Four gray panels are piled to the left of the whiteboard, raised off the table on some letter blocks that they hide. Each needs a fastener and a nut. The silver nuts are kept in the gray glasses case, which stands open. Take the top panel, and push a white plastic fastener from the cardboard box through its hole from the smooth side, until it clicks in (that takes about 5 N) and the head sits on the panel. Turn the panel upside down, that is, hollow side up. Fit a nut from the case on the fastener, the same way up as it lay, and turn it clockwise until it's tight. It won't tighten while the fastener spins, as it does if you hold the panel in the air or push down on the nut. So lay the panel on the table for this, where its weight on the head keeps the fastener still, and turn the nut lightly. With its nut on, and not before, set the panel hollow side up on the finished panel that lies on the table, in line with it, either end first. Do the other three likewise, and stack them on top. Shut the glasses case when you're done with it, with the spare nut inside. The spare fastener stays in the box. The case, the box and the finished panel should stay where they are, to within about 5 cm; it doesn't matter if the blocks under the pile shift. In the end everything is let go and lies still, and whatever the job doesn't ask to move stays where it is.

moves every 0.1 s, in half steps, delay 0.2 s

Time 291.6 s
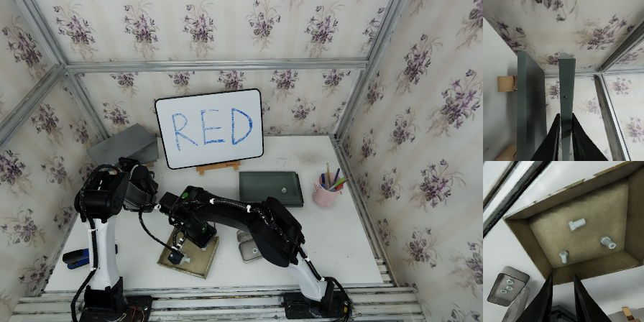C549 R465703329501600498419502559026 L377687407425493566507400497012

R500496511503556501500
R500496511503556501500
R501496513503556503500
R502496514503556503500
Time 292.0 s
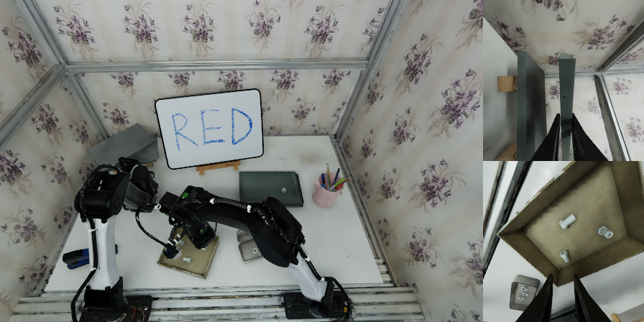C549 R465703329501600499437502578026 L377687407425493566507400497012

R503496516503558503500
R505500517503558501500
R505502517503558501500
R504504515503558501500
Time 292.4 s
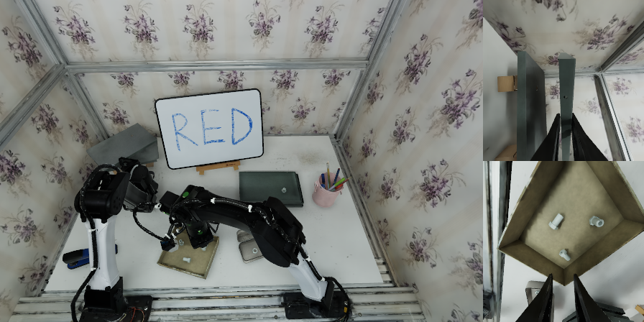C549 R465702329500600499459501591026 L377687407425493566507400497012

R506504515503558501500
R506504515503558501500
R504502515503588501500
R500500515503616501500
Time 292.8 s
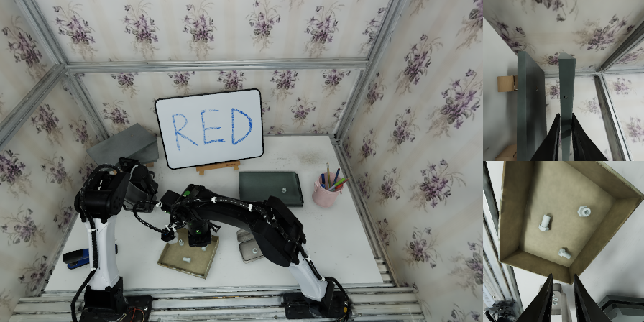C549 R466702329501600499485501599026 L377687407425493566507400497012

R499500513503640501500
R499500513503652501500
R499500513503660501500
R499500513503662501500
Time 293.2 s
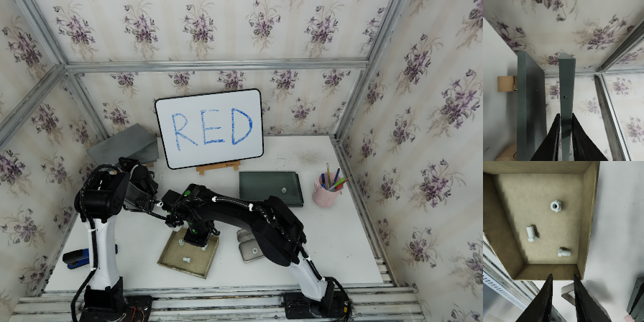C549 R466702330501600499537501593026 L377687407425493566507400497012

R499500513503664501500
R499500513503664501500
R499500513503666501500
R499500513503666501500
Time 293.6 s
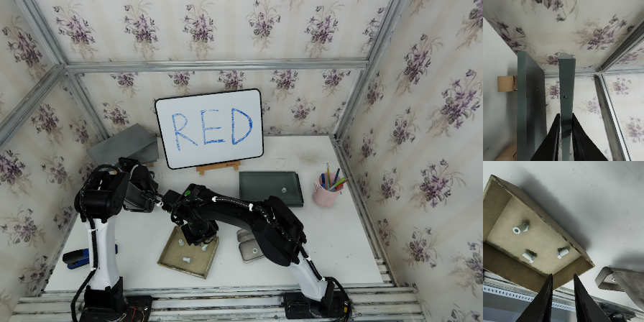C549 R466702330501600499586500551026 L377687407425493566507400497012

R499500513503620501500
R499500513504576500500
R499500513505540502500
R499500513505520502500
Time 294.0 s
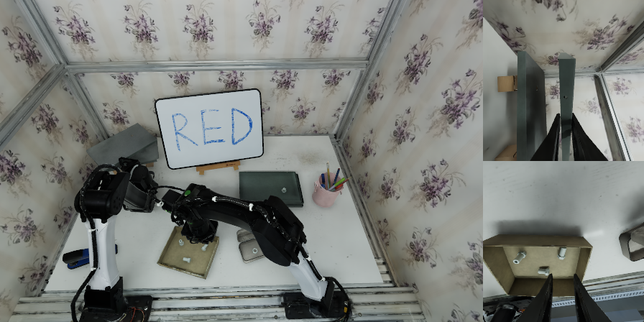C549 R466702330501600498597499475026 L377687407425493566507400497012

R499500513505510502500
R499500513505506502500
R499500513
R501502513
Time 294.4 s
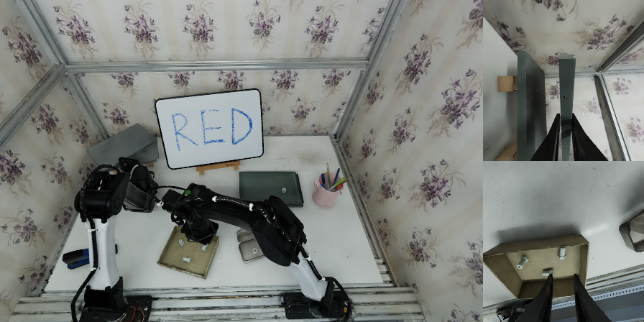C549 R466702330501600498593498464026 L377687407425493566507400497012

R502502510
R501502506
hold
hold
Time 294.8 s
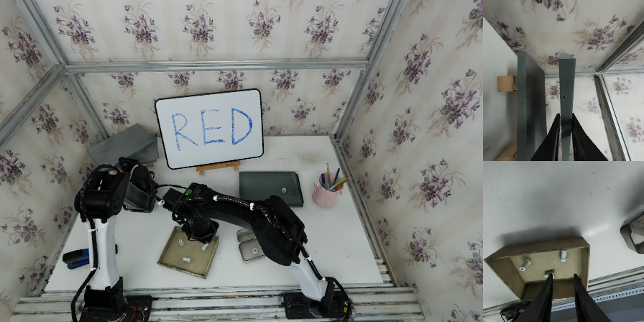C549 R465702331500600499592500462026 L377687407425493566507400497012

hold
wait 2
R498500496499484498500
R500500496499468498500
R499500494499456498500
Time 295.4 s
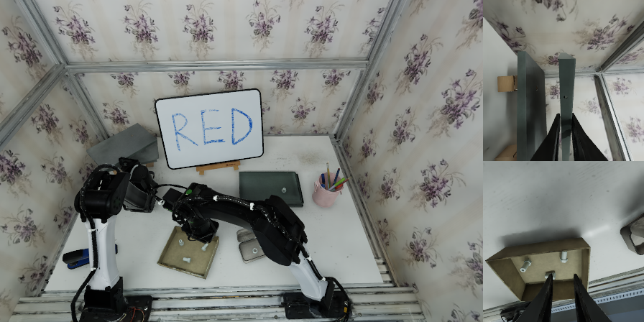C549 R465702332500600500593500462026 L377687407425493566507400497012

R499498492499448498500
R498498490499444498500
R499498492498442496500
R500498489498442496500
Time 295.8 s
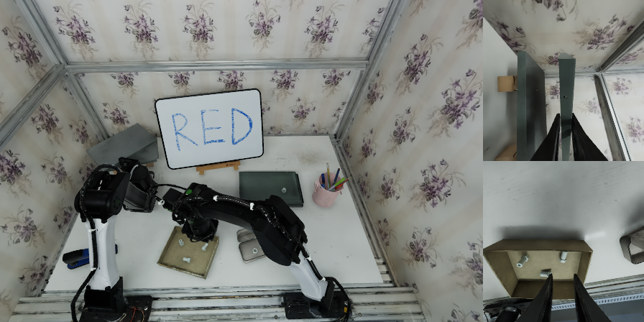C549 R465702332500600500598500480026 L377687407425493566507400497012

R500496489498442496500
R495496489499442498500
R494496487499440498500
R493498488497440499500
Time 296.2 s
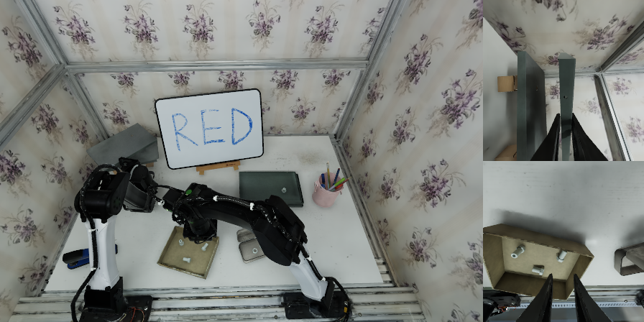C549 R466702331501600500600499506026 L377687407425493566507400497012

R493498488497440499500
R491498489497442499500
R490500487498440501500
R487500486498440501500
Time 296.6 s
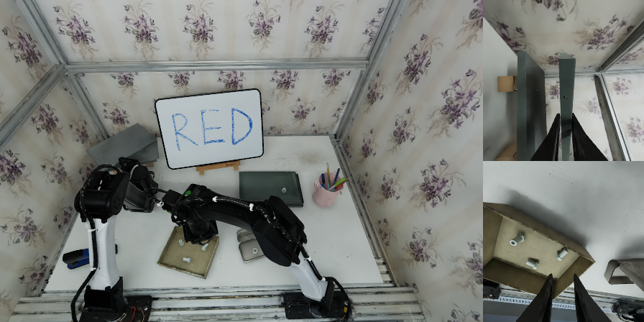C549 R466702330501600500595499532026 L377687407425493566507400497012

R488500488498440501500
R489500489498412501500
R490500491497382499500
R491500493497358499500
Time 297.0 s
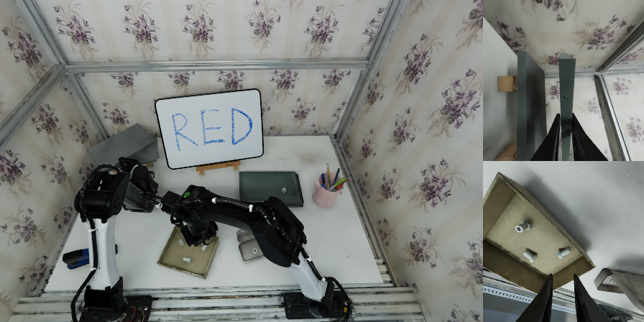C549 R465702329501600500582499558026 L377687407425493566507400497012

R491500493497346499500
R492502491497340499500
R492502491496338500500
R492502491496336500500
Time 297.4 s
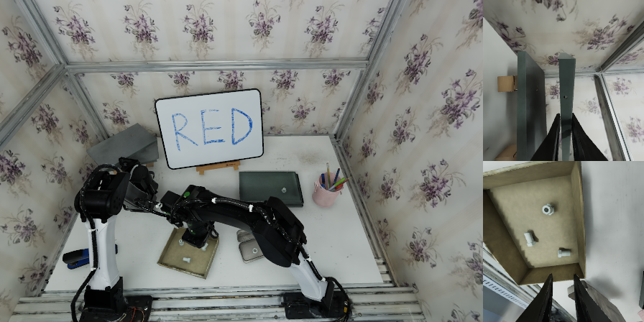C549 R466702329501600501532499595026 L377687407425493566507400497012

R492502491496336500500
R492502491496334500500
R492502491496334500500
R491502489496380500500
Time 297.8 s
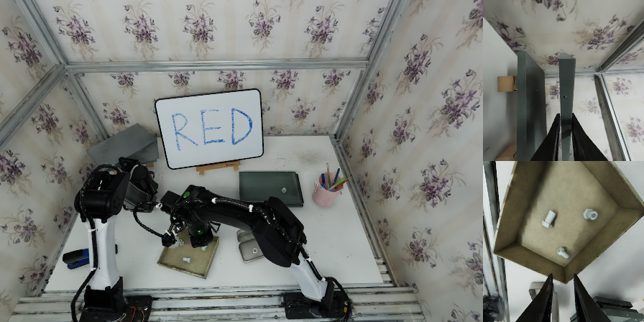C549 R466702330501600501457499590026 L377687407425493566507400497012

R491502489496424500500
R491502489496460500500
R491502489494478501500
R491502489494488501500
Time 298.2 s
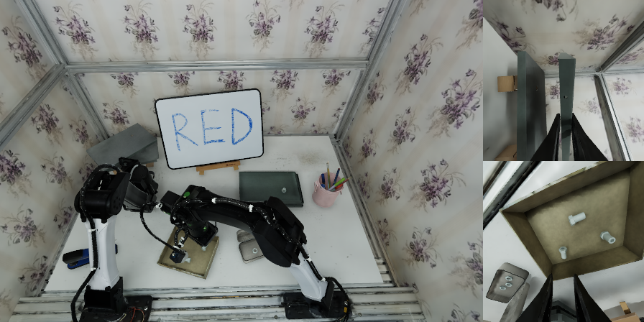C549 R466702330501600502416500555026 L377687407425493566507400497012

R491502489494492502500
R493504488494496501500
R497506488493498499500
R498506490
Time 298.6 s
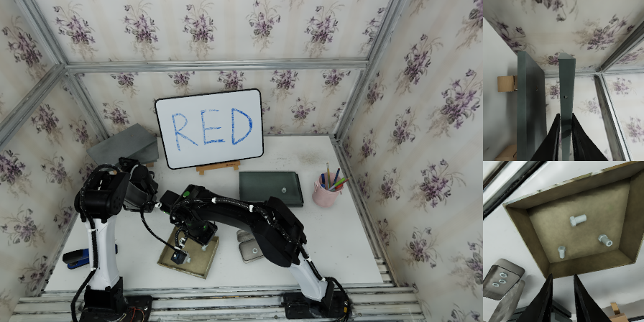C549 R466701330500600502412499548026 L377687407425493566507400497012

R501508493
R505512496
R504512498
R502508499
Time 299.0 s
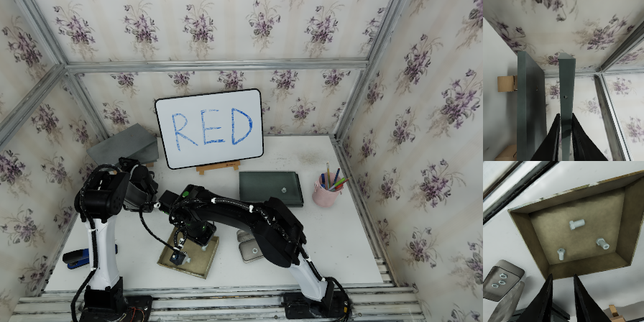C549 R465701329499600500412499547026 L377687407425493566507400497012

hold
hold
hold
hold
